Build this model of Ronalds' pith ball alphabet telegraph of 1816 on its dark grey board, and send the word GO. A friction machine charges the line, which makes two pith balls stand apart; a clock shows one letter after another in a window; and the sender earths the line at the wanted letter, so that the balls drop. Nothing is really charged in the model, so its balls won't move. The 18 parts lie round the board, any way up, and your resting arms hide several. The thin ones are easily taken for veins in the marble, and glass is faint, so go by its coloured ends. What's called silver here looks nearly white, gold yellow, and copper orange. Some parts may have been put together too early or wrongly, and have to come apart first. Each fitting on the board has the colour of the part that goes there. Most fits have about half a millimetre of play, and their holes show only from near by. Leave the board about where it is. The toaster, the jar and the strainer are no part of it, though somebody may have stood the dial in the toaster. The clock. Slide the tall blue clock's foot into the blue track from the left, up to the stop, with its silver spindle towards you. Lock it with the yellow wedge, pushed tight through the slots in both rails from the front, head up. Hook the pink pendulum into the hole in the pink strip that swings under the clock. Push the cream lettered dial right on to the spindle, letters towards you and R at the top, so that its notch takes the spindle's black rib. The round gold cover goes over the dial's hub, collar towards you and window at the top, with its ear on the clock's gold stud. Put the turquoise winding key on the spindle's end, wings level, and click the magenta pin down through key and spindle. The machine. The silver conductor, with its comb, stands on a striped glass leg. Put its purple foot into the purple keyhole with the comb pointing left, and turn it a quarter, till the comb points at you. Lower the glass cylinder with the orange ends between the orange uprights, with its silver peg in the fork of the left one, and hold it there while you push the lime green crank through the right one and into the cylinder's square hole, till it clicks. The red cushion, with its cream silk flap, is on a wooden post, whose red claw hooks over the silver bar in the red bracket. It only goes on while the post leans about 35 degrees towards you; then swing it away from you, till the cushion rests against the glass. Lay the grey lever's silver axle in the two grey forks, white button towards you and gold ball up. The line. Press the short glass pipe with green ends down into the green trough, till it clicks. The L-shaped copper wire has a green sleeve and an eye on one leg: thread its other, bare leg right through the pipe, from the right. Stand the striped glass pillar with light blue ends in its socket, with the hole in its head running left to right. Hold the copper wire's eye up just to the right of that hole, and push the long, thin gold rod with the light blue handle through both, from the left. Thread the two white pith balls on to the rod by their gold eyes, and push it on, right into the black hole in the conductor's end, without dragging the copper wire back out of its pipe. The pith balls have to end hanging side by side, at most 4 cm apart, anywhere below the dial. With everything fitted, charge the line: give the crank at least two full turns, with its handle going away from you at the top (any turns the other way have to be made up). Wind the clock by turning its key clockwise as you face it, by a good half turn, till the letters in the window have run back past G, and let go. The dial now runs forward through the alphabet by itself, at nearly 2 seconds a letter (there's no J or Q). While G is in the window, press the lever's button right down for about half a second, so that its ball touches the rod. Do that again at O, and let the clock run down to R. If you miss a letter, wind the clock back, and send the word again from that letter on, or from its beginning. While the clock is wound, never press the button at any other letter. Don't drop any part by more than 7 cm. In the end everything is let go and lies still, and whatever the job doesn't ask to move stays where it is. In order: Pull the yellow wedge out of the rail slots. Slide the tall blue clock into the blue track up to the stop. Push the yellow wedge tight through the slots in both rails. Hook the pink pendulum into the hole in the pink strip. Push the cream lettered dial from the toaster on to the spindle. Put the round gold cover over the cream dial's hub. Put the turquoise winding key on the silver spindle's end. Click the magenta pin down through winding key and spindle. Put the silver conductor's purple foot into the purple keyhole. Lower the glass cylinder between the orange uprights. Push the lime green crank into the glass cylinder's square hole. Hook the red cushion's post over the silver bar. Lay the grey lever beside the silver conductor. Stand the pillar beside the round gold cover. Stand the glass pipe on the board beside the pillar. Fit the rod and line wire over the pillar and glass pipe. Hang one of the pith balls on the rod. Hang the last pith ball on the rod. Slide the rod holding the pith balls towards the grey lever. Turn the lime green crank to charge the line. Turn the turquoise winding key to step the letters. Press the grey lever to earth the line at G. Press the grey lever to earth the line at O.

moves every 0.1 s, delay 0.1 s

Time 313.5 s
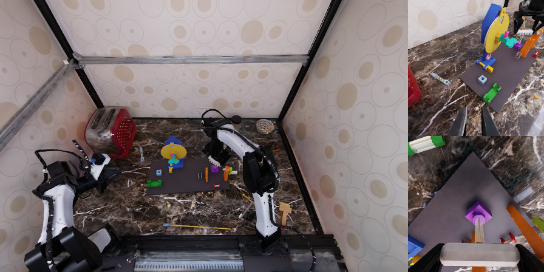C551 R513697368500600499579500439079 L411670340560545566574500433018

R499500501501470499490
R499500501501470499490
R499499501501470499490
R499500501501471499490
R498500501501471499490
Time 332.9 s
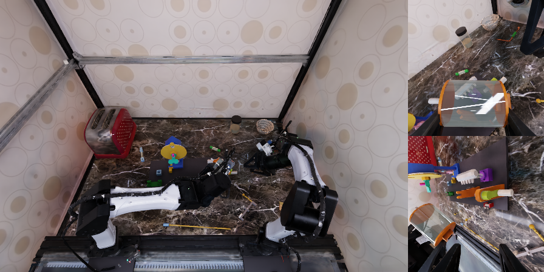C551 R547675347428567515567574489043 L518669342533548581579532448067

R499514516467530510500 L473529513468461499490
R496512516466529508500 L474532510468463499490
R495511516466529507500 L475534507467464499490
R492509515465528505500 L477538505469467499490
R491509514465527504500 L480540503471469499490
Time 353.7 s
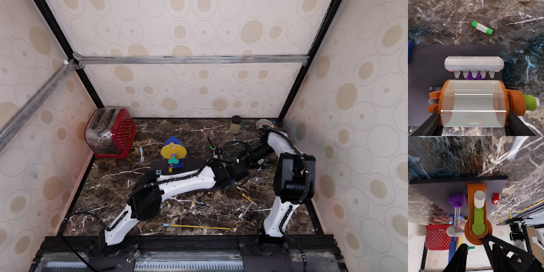C551 R537689357432573491507495400028 L516693353495576565600500508069

L497500502501499500511
L498500500
hold
L498500500
L499492493
L499485486
L499477480
L498470476
L498471479
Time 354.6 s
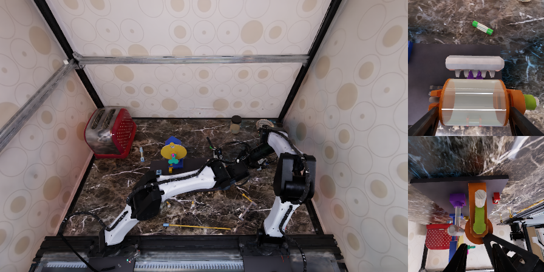C551 R537689357432573492507496400028 L516692352495576565600499509081

L495475486
L491481493
L491482495
L492482496
L492482497
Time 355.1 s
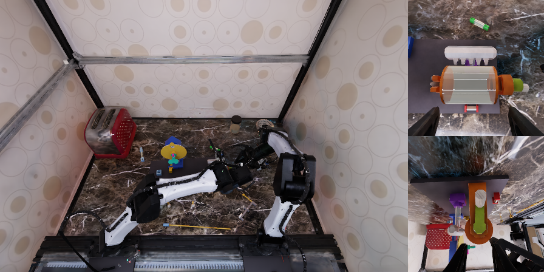C551 R537689357432572492507496400028 L517690348495577564600500508081

L494482497
L496483498
L498486500
L498493501
hold
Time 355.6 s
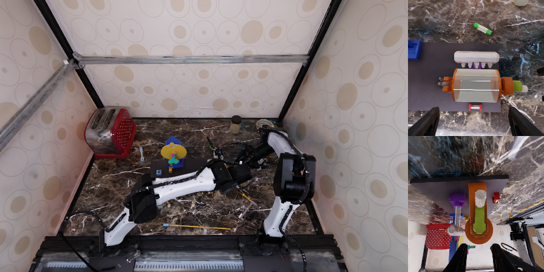C551 R537689357432572492507496400028 L515685348494576565600499510081

L500504500
L500504500
L500504500
L500504500
L501504499
L501504499
L500504500
L500504500
L500504500
L500504500
L500504500
L501503500
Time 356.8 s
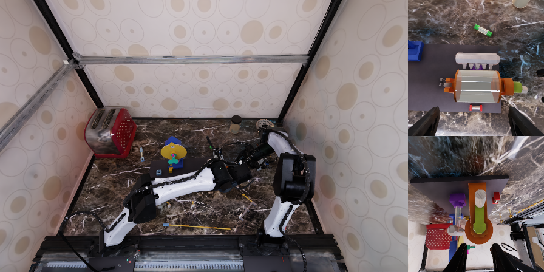C551 R537689357432572492507496400028 L515685348494575566600500510081

L501502500
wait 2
R511495493502494496500 L499493495501504499500
R522489487504489493500 L497485490503506498500
R539489478509481486500 L482475487505511497500
R550492468513474481500 L471460488508514493500
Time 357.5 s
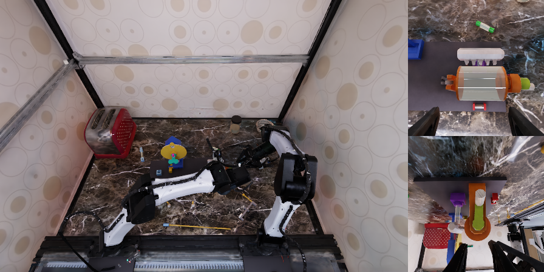C551 R541687357434574491511499401028 L513688346494575565600502507081

R555498458516469477505 L453456491510517492500
R556499454519466475505 L447457495511520490500
R553504450519464474505 L441468500511521492500
R552509451519463474500 L440476503511522494500
R551513453519463474500 L442482502510524495500
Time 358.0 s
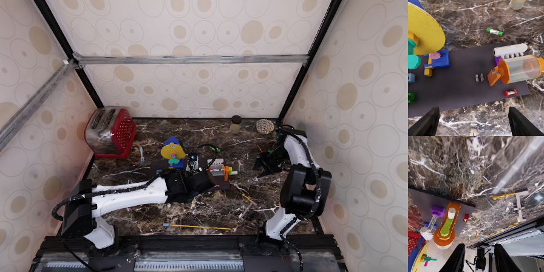C551 R560686343456589491543512410034 L487678339510570571599500487081

R551515458520463473500 L444485500509527495500
R550516461521462472505 L445486498509529495500
R550517463521461472505 L447487497509531495500
R549520463521461472500 L452487495509532495500
R547521463520462473500 L457488493510533495500
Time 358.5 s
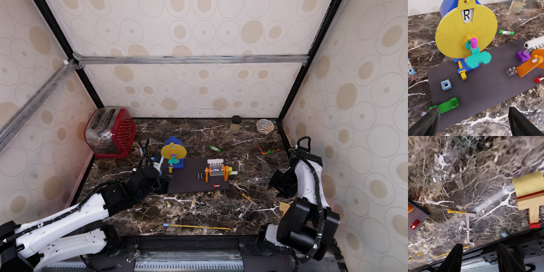C551 R576691324482598502576515437039 L453676340527563573594497467081

R541524466518466474500 L465489491510533496500
R536526469516469476500 L471490489510534496500
R525527474511477481500 L475492487510533497500
R517527478508484485500 L476491486511533497500
R511517492506487489500 L478489486512531496500
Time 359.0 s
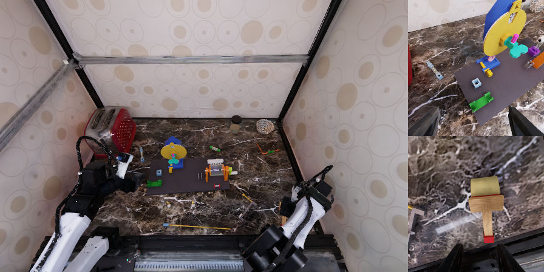C551 R587702306502598517592505461039 L426674341539555574589498454081

R508508501505490492500 L479486489512529496500
R508501507504492494500 L480478495513525495500
R506501507503495495500 L479475500514520495500
R505501505503497496500 L492476499513516496500
R504501505503498496500 L504479497512512496500
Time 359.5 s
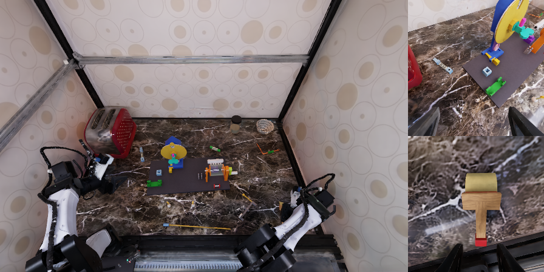C551 R589705304505598520595502469039 L409675341552554566580495441081

R503501503502499497500 L513479496512510497500
R502501502 L511480498510507497500
L509481500509505496500
L508482501508504496500
L507484501507503496500
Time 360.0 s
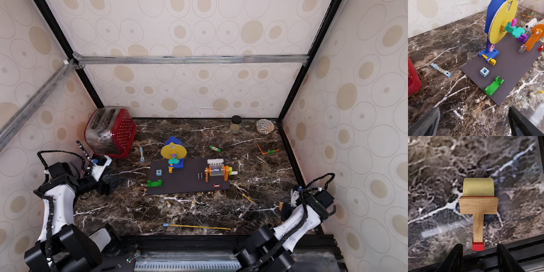C551 R590705305508597523595499470039 L410674340557551565576499435081

L505488501505502497500
L503493501503501497500
L501497501
hold
hold
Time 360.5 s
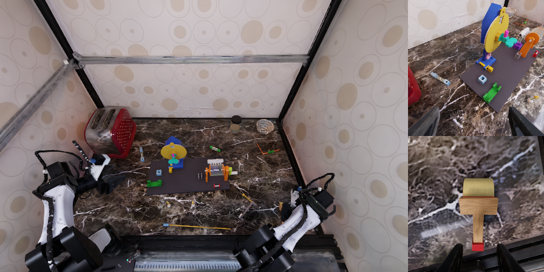C551 R590705305508597523595499470039 L412670340560545566574500433081

hold
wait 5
R500508503
R501516506
R502521508
R506518508
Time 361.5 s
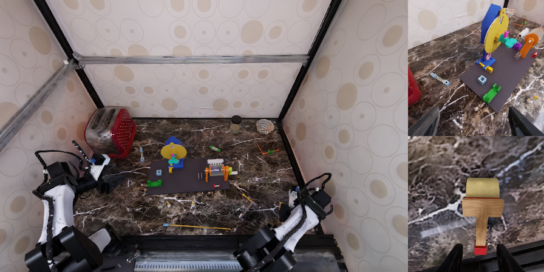C551 R588708306507597523596500472039 L412670340561544566574500433081

R509514508500502498500
R510508507501502497500
R510507506501502497500
R509507504501502497500
R507508503
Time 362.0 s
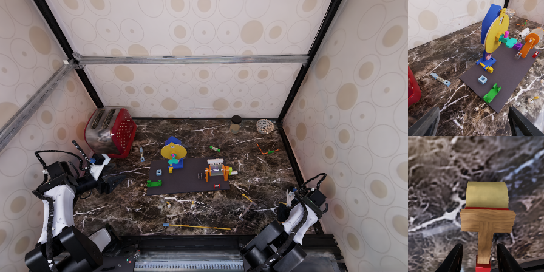C551 R589714308505597522596501472039 L411670340560544566574500433081

R506509503
R506508504
R506507503
R506504502
R506502502
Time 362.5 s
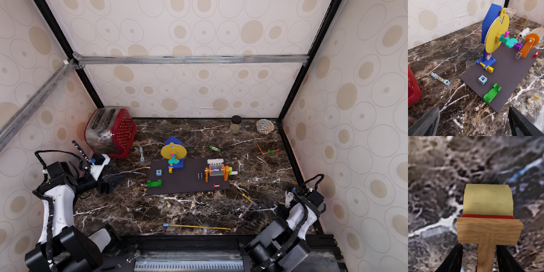C551 R589717308505597522596501472039 L411670340560545566574500433081

R505501501
R504501500
R504501499
R504501499
R503500499
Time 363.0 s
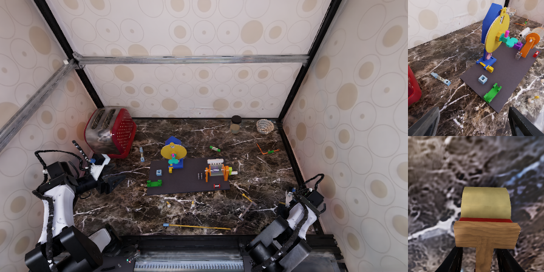C551 R590717309506597523596501472039 L411670340560545566574500433081

R503500499
R502500499
hold
hold
hold
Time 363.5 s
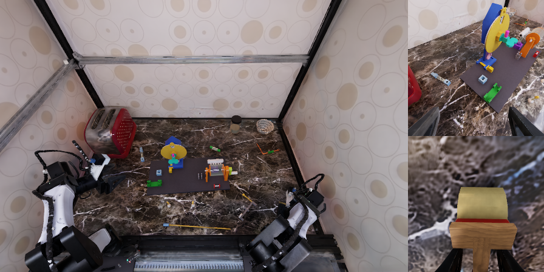C551 R590717309507597522596500471039 L411670340560545566574500433081

hold
R500500500500500500467
R500500500500500500467
R500500500500500500484
R500500500500500500491
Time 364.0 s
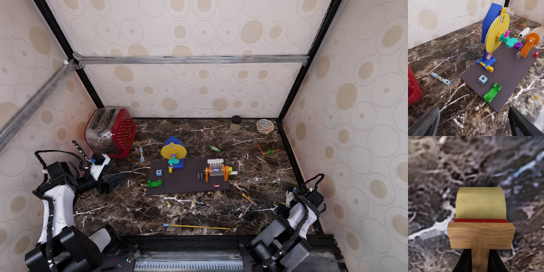C551 R590717309507597522596500471016 L411670340560545566574500433081

R500500500500500500491
R500500500500500500491
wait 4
R497491498499500501490 L502488497498501499500
R495483496498500502490 L504477495496501498500
R494474497 L504457495497500498500
R495468499499498502490 L504445495
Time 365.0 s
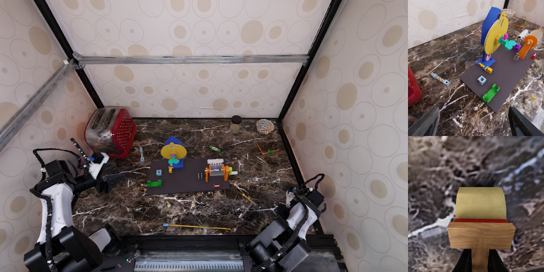C551 R590716308506598521596500470016 L411666340560545566574499433081

R491466499499497502490 L503447497499501499500
R486467497498496503490 L502455498499501500500
R477464498498494503490 L503476497497501498500
R471460498497494503490 L505491496497501498500
R461458501497493502490 L505499495497501498500
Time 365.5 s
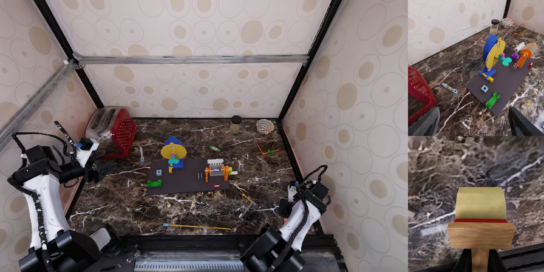C551 R587703310506597522597500476016 L410648341559545567574502433081

R454459502498493502490 L504500497
R448464503498492501490 L503499497
R447468503498494501490 L503499498
R446473505499494501490 L502499499
R447476508500495500490 L501498500
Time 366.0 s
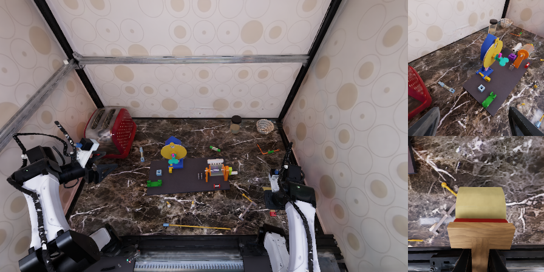C551 R566688315500597525600500500016 L411648340560545566574499433081

R441479511501493500490
R435481514502490500490
R429483516503487501490
R426485519504486502490
R423487520505483503490
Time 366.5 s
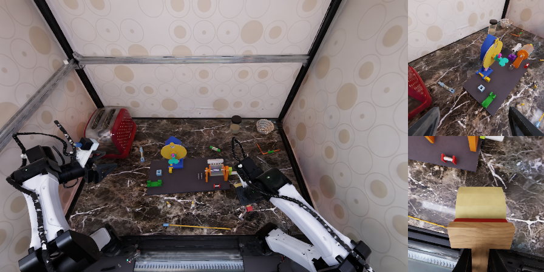C551 R538682317494598519596500529016 L411648340560545566574499433081

R420490520506481503490
R418492518506478504490
R417495517506477504490
R416499516505475504490
R416501513504473504490
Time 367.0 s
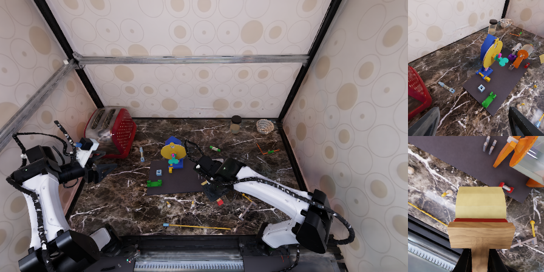C551 R507683322490598517583499555016 L411648340560545566574499433081

R415504510503471504490
R415507507502469504490
R416511504502468504490
R417514501501467503490
R419517499501466503490
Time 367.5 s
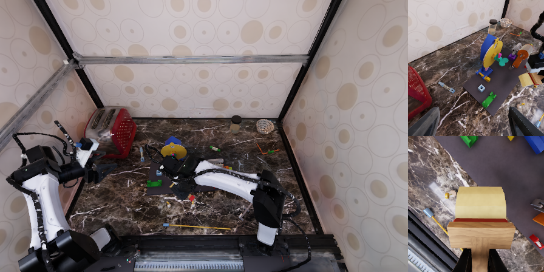C551 R475689325484598513559499580016 L411648340560545566574499433081

R420520497501466503490
R428523495500467502490
R434524493500468502490
R443526491500470501490
R449529490500471501490
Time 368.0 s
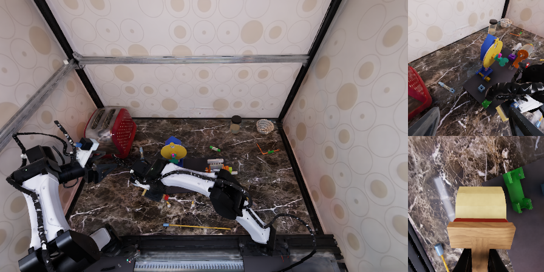C551 R445700326478597507526499597016 L411648340560545566574499433081

R462531490499475500490
R473532491499479500490
R488521492498486499490
R494509493499491500490
R494498495499494502490
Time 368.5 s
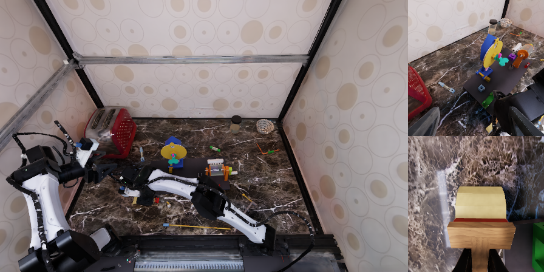C551 R433713325479598502503499600016 L411648340560545566574499433081

R494495495499496502490
R494495495499496502490
R494495495499497502490
R496498495499497501490
R499502495
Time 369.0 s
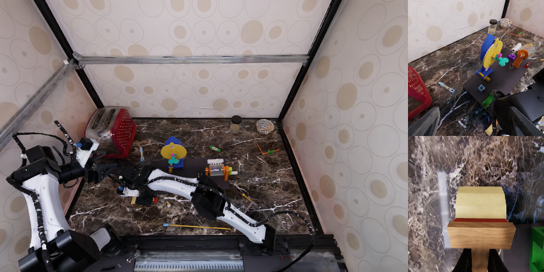C551 R432711324476597501500499600016 L411648340560545566574499433081

R500503497
R501503499
R501503501
R501502501
hold
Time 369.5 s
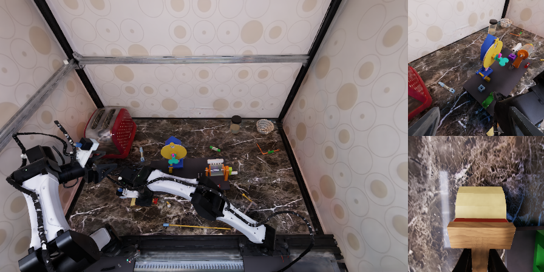C551 R432712323477597500498500600016 L411648340560545566574499433081

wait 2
R500503501
R501506501
R501507501
R500510501
R500510502
R499509502
R500512502
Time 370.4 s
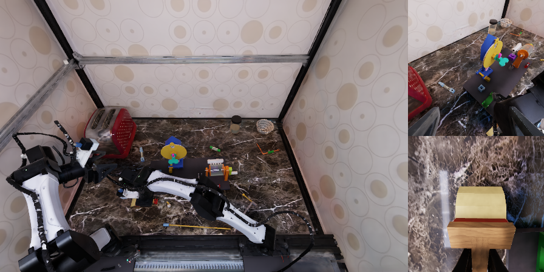C551 R432713323477597500498500600016 L411648340560545566574499433081

R500512502
R500512502
R500512502
R500513502
R500512502
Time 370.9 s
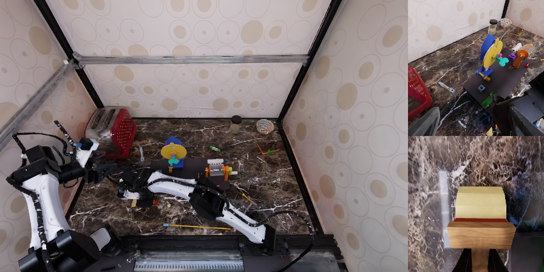C551 R432716323477597500498500600016 L411648340560545566574500433081

R501510502
R500506502
R500505502
R501505502
R501505502
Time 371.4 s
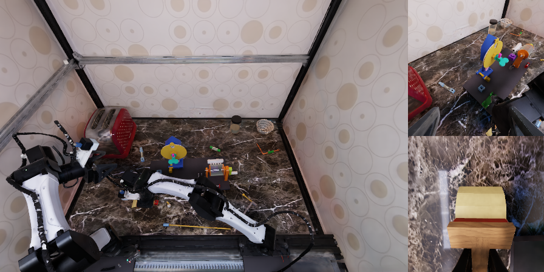C551 R432717323477597500498500600016 L411648340560545566574500433081

R501504501
R500502501
R500500500
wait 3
R500500500500500500514
R500500500500500500510
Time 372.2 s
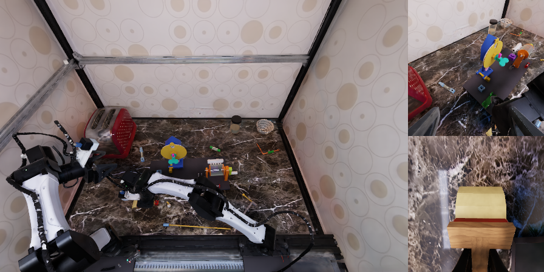C551 R432718323477597500498500600016 L411648340560545566574500433081

R500500500500500500507
hold
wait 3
R503491501
R505482502
R507474501
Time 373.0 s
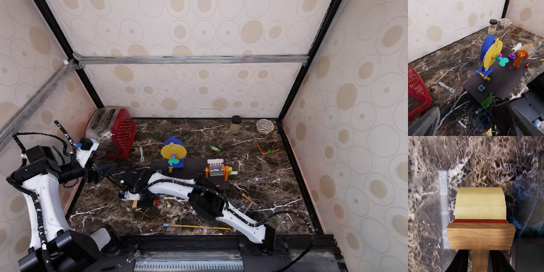C551 R432718323477597500498500600025 L411648340560545566574500433081

R507465501
R506458502
R505452502501500503500
R503455503501501504500
R501461503502501505500
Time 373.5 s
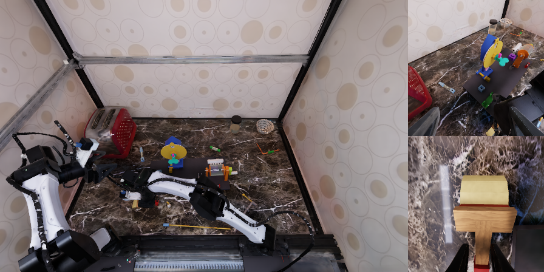C551 R435715323481598498498501600025 L411648340560545566574500433081

R501469503502500504500
R500474502501500504500
R501478502501500503500
R501478502501500503500
R500479502501500503500
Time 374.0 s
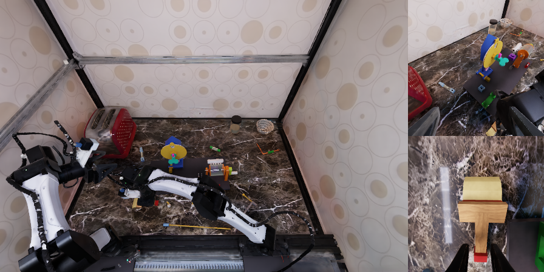C551 R435711323480598499498501600025 L411648340560545566574500433081

R499483502501500503500
R498491501
R498498500
R499502500
R499503500
